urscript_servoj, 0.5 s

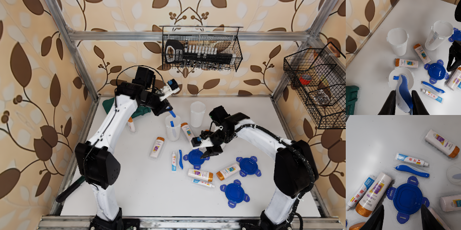R joints 26 104 80 -55 -34 -79, 289 -54 117, -11 58 -81, 95 30 8, 52. L joints -19 108 115 -61 28 35, 422 87 272, 34 -59 -73, -88 -47 -3, 22. Camera -119 61 887, 63 1 -78, 0 -100 -1
servoj([0.4598, 1.8086, 1.3878, -0.9571, -0.5942, -1.3733]) # right
rq_move(113) # right
servoj([-0.3267, 1.8876, 2.0009, -1.0691, 0.4800, 0.6152]) # left
rq_move(196) # left

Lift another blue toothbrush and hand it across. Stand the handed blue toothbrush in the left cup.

servoj([0.4882, 1.6418, 1.1858, -1.0529, -0.1754, -1.4858]) # right
rq_move(83) # right
servoj([-0.3512, 2.0917, 2.3509, -1.3451, 0.3744, 0.6097]) # left
rq_move(214) # left
